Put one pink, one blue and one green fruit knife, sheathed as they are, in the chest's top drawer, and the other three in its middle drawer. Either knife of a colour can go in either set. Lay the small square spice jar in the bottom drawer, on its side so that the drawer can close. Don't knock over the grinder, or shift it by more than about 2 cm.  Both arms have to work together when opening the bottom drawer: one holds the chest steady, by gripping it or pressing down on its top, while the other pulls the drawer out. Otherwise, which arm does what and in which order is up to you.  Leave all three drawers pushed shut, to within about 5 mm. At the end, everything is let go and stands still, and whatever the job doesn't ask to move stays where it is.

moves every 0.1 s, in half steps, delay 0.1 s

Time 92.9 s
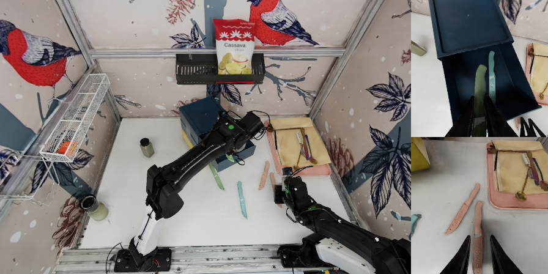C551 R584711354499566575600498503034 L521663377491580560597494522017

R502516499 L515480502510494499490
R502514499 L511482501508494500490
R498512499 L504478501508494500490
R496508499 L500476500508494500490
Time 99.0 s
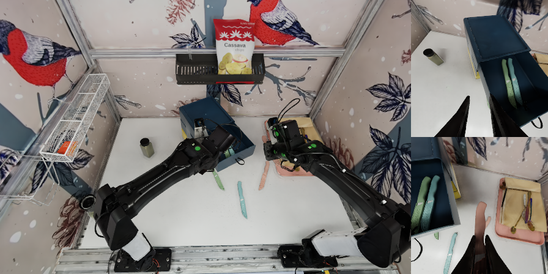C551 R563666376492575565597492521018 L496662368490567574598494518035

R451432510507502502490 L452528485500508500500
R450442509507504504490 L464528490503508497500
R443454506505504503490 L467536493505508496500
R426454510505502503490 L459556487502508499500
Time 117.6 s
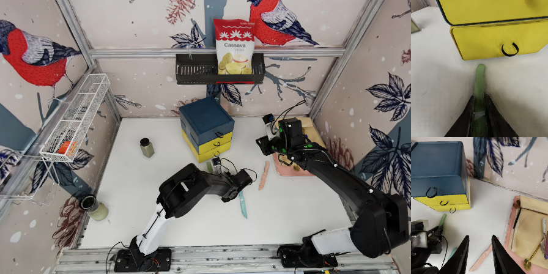C551 R558672387468562571591500541039 L510721374467558575593505537018

R437542513517500509500 L454406466502516493490
R452532512515502508500 L474412483506514492490
R453530512517504509508 L472420492507516489490
R450528515520504511508 L459430496505516490490
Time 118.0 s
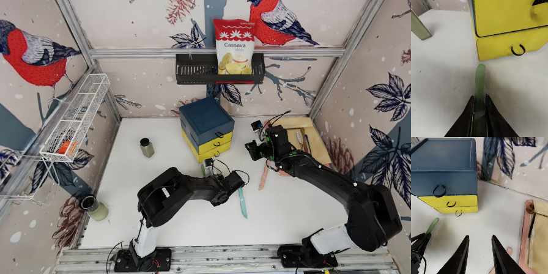C551 R548678388463557573589500545042 L502712367473561575595506529018

R439538512520502511505 L439430491502518493490
R453532510515502508500 L460430499505514490490
R453528510517504509500 L467430501507516489490
R451524510520504511500 L460436499505518490490
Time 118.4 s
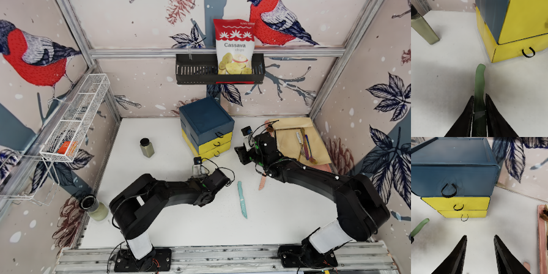C551 R538684389459551576588500547046 L491707364479564574597505523018

R444532508520502511500 L446438495504518493490
R454534506515502508500 L458438498506516492490
R467522508515504508500 L473440502508516491490
R475512507513504509500 L482448501507516494490
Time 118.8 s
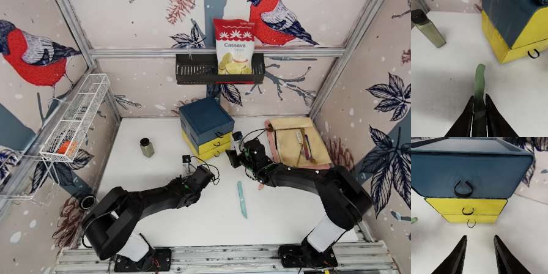C551 R529690390456545578587499550046 L480702362485567573599504516018

R478512504513504509500 L482452501507512496490
R484516501508504506500 L485454500507510496490
R487516498506504505500 L487460500507508496490
R491516498506504505500 L487464500507506496490
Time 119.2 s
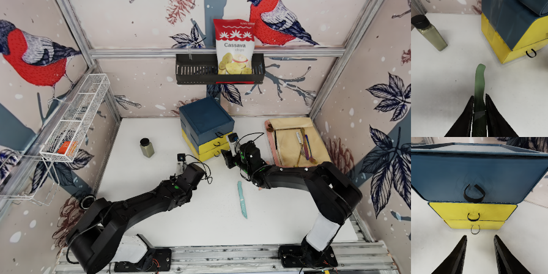C551 R524691391454540579586499551046 L477699361490568573599503511018

R493516498506504505500 L488464502507504496490
R493518498503504503500 L490462503509504495490
R494518495 L490460503509504495490
R496518495502504501500 L493462504510504497490
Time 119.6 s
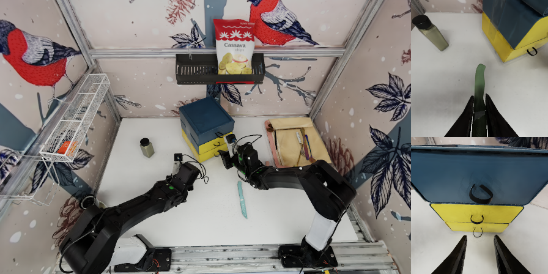C551 R522693391453537580586499551046 L474698360492569572600503509018

R499514496 L497466505510502497490
R503512497 L500468506511500497490
R507510496 L502468508511500497490
R507510496 L502468508511498495490
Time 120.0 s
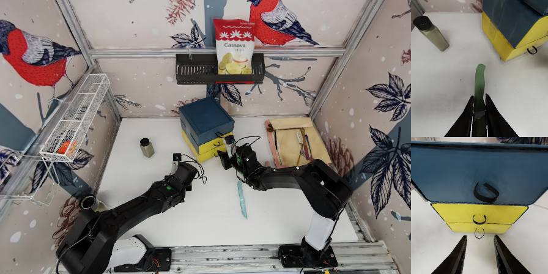C551 R521693391453536581586499551046 L473698359492569572600503507018

R507512494 L503466510513498494490
R507512494 L503464510513498494490
R507514494 L503468510513498494490
R507512496 L503476510510498497490
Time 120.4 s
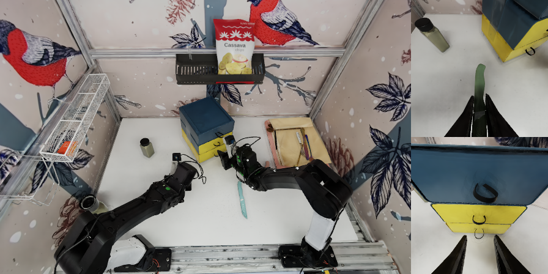C551 R521693391454535581587499550046 L474696360494568573600501507018

R504506499 L503484510508498498490
L502488508
L502490508
L502492506
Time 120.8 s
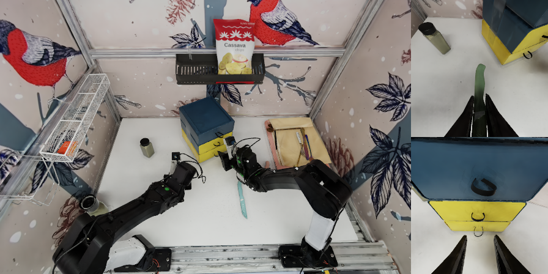C551 R522694390454536581587499549046 L473695360493566575600501508018

L501494504
L502496501
hold
hold
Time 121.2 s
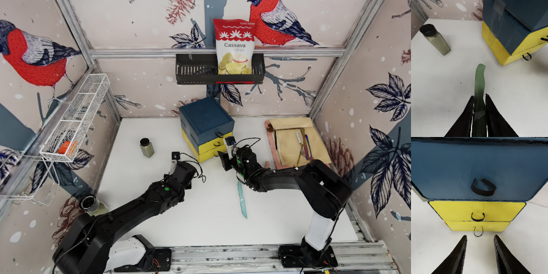C551 R522694390454536581587499549046 L473694361493566575600501509018

R495500506
R491500511
R481498527
R470490540
R470484547
R475488541
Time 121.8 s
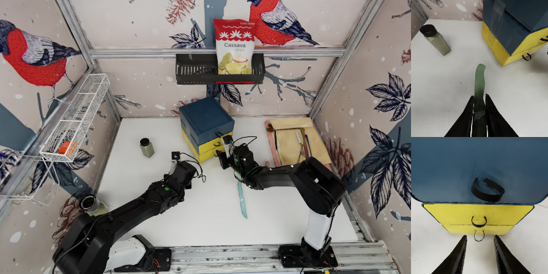C551 R518695395454535582587499549046 L474694361493565575600500509018

R483496534
R483498528
R489500520
R495498512
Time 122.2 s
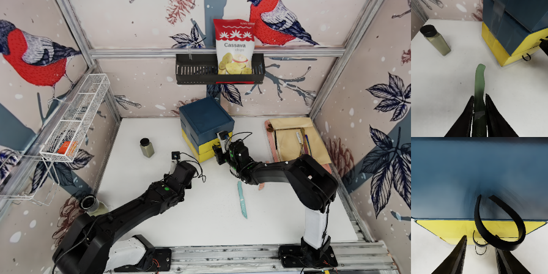C551 R515694399454535582587499549046 L474694361493565575600500509018

R498498507
R500496506
R500496508
R498496507498500501491
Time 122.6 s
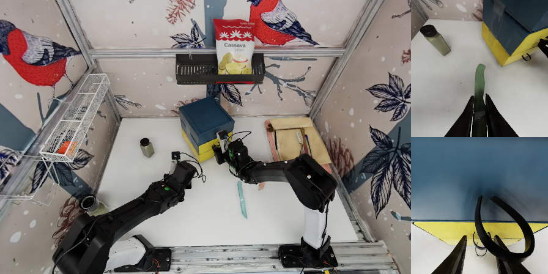C551 R515695399454536582587499549046 L474694361493565575600500509018

R500494506500500500491
R501498504500500500495
R501502502
R501502502
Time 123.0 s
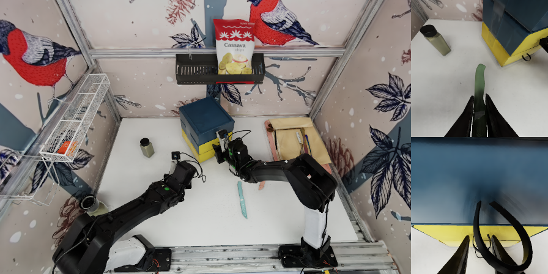C551 R515694400455536582587499549038 L474694361493565575600500509018

hold
R500498500500500500462
R500498500500500500462
R498498499500498500472
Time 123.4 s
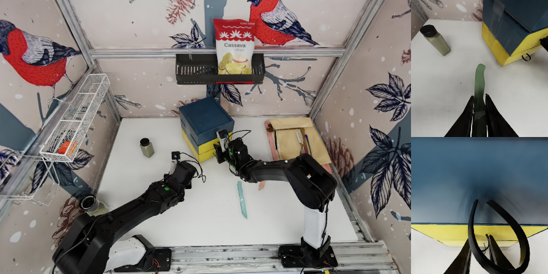C551 R515695400455536582587499549029 L474694361493565575600500509018

R498498501500498500472
R498498501500498500472
R502498493
R505498488
R516498468
R528498448
R540498425
R548498415
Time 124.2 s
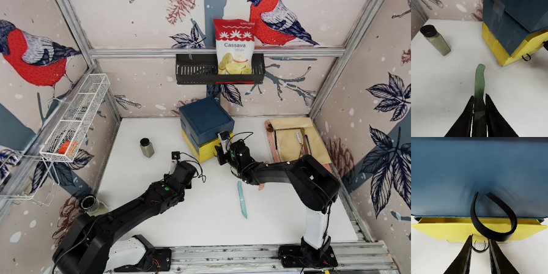C551 R519694395454536581587499550029 L474694361493565575600500509018

R541498429
R541498427
R540496425
R538496430
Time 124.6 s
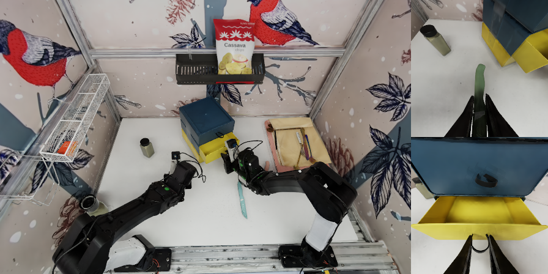C551 R525694384454536581587499550029 L474694361493565575600500509018

R539496428
R540496425
R538496430
R534494433
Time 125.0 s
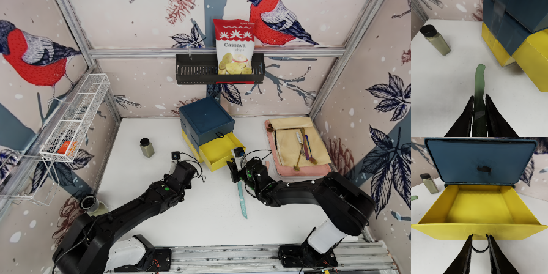C551 R531694373454537581587499550029 L474694361493565575600500509018

R535494435
R531494443
R524494455
R513494473
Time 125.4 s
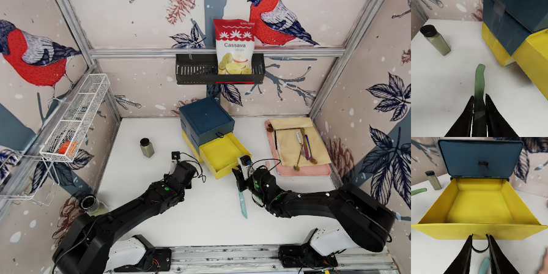C551 R535694365454537581587500550029 L474694361493565575600500509018

R509494483
R507494488
R507494488
R507494488502502501521
R507494489504502501521
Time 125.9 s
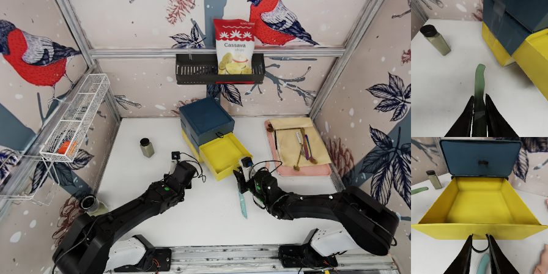C551 R536694364454537581587500550030 L474694361493565575600500509018

R504494493502502501519
R506498500
R505498503
R504498501
